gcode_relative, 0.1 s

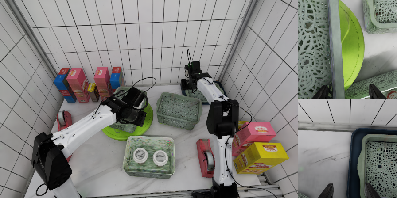R 604 -278 126, 62 3 -78, 5 -100 1, 44. L 340 30 177, 41 -20 -89, -41 -91 1, 55. Camera -94 -15 818, 66 -2 -75, -6 -100 -2

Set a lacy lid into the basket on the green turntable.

T1 G91 G1 X1.1 Y-3.8 Z-4.8 A0.0 B0.3 C-0.4 S43.9
T2 G91 G1 X0.0 Y0.0 Z0.0 A-0.1 B0.2 C0.0 S54.7
